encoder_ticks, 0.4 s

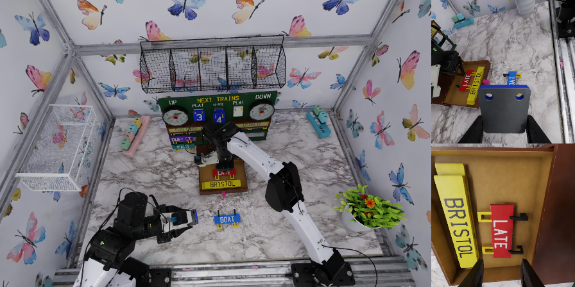R joints 39 145 141 -81 4 -53, 396 5 77, 9 1 -100, 100 3 9, 41. L joints -24 35 37 -44 37 47, 142 134 211, 30 -79 -53, -95 -18 -27, 43. Camera -89 36 945, 57 0 -82, -3 -100 -2
2497,3701,3649,1124,2090,1445,41,1773,2444,2473,1547,2465,2578,43

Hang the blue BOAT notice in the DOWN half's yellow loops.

2532,3567,3402,1232,2093,1482,41,1773,2444,2473,1547,2465,2578,32
